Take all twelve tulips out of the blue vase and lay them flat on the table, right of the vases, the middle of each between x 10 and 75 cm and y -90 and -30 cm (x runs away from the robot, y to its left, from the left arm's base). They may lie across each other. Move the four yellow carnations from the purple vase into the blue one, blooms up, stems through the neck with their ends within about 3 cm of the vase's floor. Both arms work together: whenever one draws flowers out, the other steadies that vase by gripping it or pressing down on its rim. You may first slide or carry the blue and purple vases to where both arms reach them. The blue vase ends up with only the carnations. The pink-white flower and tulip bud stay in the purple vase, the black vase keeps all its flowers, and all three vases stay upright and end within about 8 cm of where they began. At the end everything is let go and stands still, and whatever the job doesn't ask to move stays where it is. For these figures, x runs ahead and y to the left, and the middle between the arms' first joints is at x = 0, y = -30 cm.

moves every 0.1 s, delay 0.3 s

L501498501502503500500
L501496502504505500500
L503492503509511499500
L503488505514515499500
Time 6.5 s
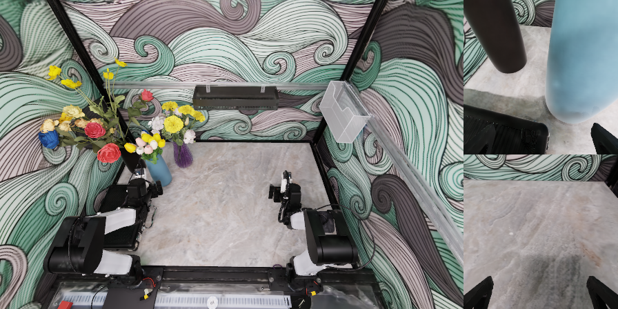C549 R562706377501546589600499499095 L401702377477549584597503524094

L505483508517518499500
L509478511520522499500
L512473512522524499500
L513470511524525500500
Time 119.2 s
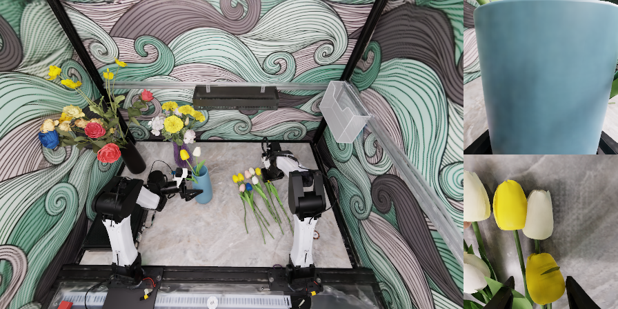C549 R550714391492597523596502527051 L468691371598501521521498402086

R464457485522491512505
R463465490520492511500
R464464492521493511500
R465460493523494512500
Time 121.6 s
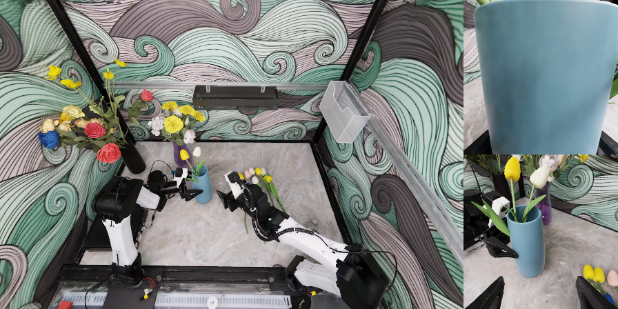C549 R494668352436527572575503566072 L468691371598501521521498402086

R493469496513501509500
R495471497512501508500
R497475499510501507500
R497477499509501506500
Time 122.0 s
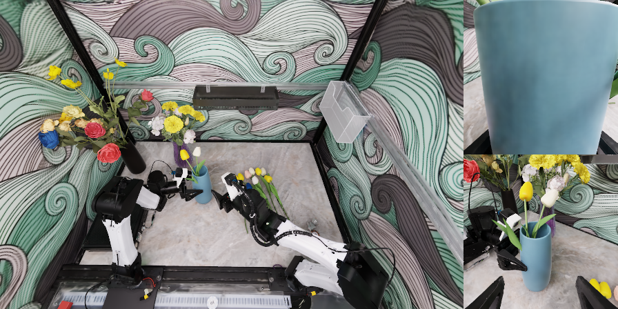C549 R490662350434517573574501567072 L468691371598501521521498402086

R496478498509500506500
R495478497509500506500
R496479498508500506500
R498480499507500505500
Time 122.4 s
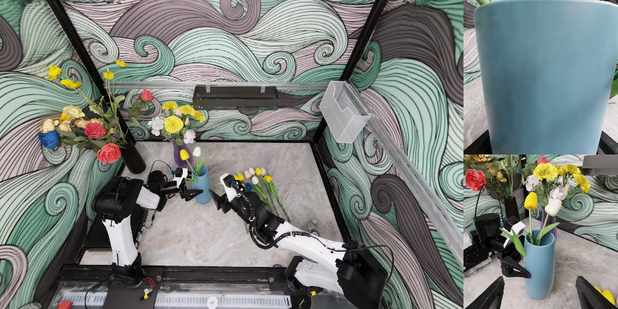C549 R489660348433511574574500567072 L468691371598501521521498402086

R501481500507501505500
R501482501506501505500
R501482501506501505500
R501483500506501504500
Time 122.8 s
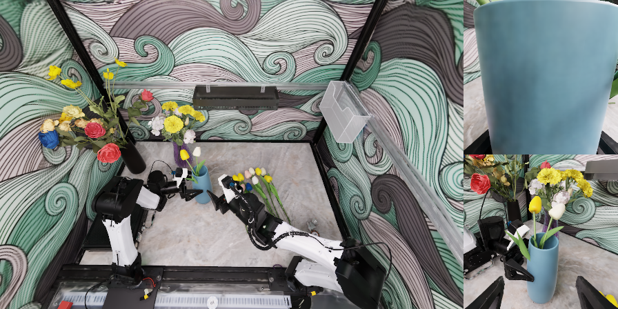C549 R487659348433509573574500568072 L468691371598501521521498402086

R501485500505500504500
R501489500503500503500
R501493500
R501496500
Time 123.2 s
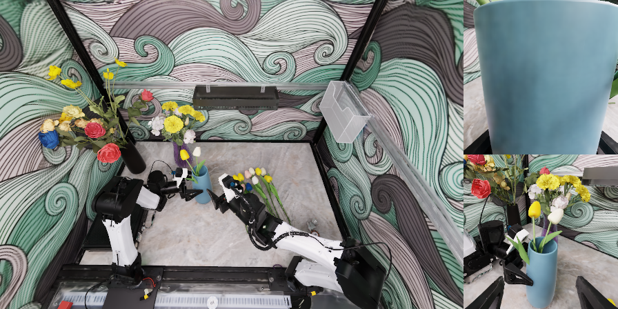C549 R487657348433505574574499567072 L468691371598501521521498402086

R501497500
hold
hold
hold
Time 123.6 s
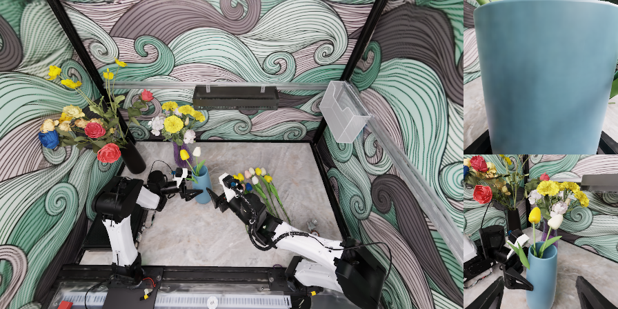C549 R487655348433503574574499567072 L468691371598501521521498402086

hold
hold
hold
hold
hold
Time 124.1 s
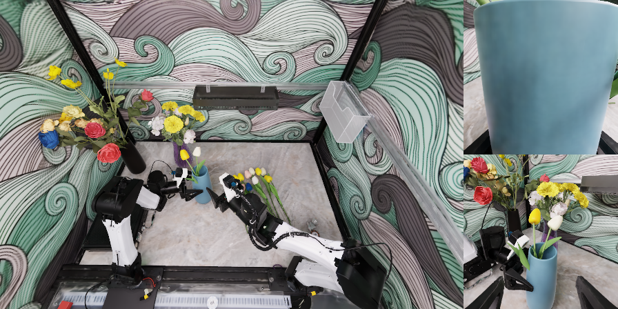C549 R487654348433502574574499567072 L468691371598501521521498402086

R492497506497503497508
R485493513494505495508
R476488522490509493514
R471490527487511492510
R477500525486511491505
R479511528487511491505
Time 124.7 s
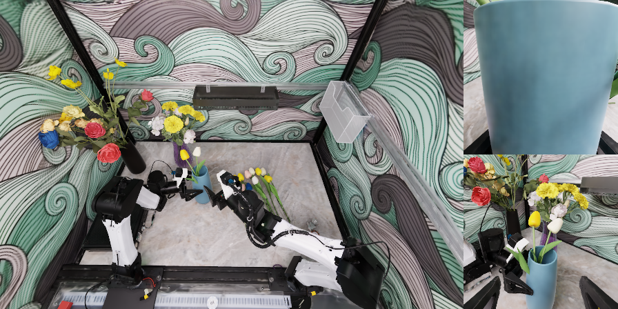C549 R485651350434504575575499566082 L468691371598501521521498402086

R480518531488510491505
R484518524490507492500
R486519525493505495500
R487516526496503497500
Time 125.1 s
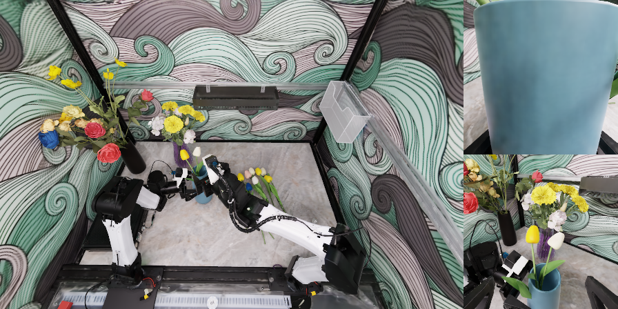C549 R475645358441514580581501559092 L468691371598501521521498402086

R482515532497503499500
R480515535
R478512534
R477508533
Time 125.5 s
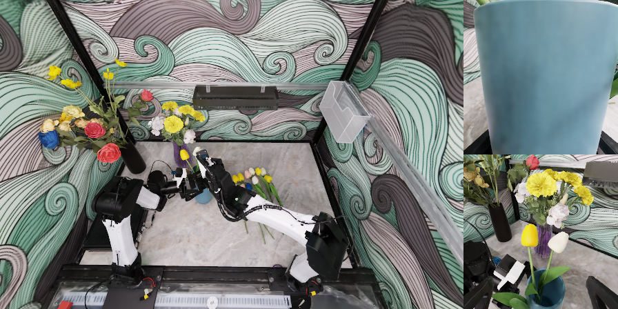C549 R470649365446522581583500556093 L468691371598501521521498402086

R476506533
R476507534
R478507531
R481508528
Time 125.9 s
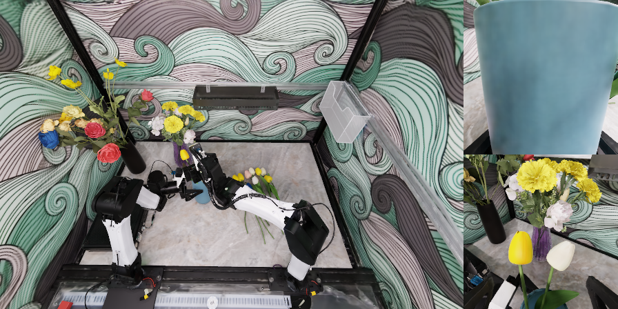C549 R464653375448525582584499554093 L468691371598501521521498402086

R487505519
R492503511
R495502506501499501495
R496502505501499501495
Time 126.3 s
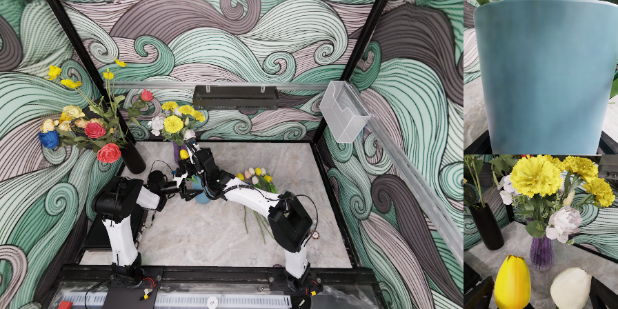C549 R458655384448524582584500554093 L468691371598501521521498402086

R496502506501500501490
R497502506501500501490
R497502505501500500490
R498502503501500500490
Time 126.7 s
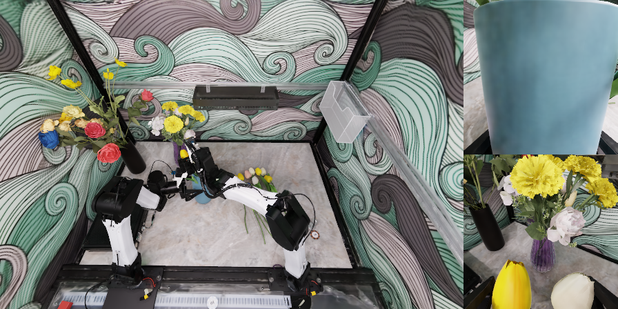C549 R457655385447524581584501555087 L468691371598501521521498402086

R499501502500500500490
R499499501500500500490
R499499500500500500490
R500501500500500500490
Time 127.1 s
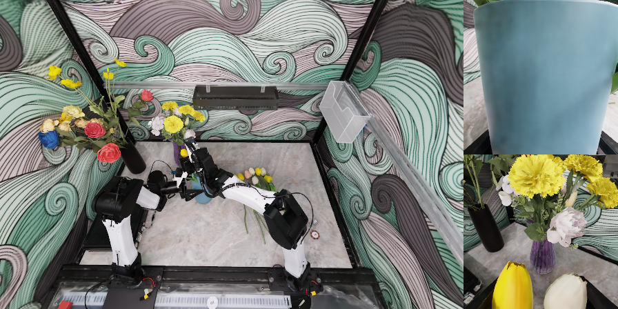C549 R457656386447524581584501554072 L468691371598501521521498402086

R500502500500500499490
R500503500500500499490
R500503499500500499490
R500503500499500500490
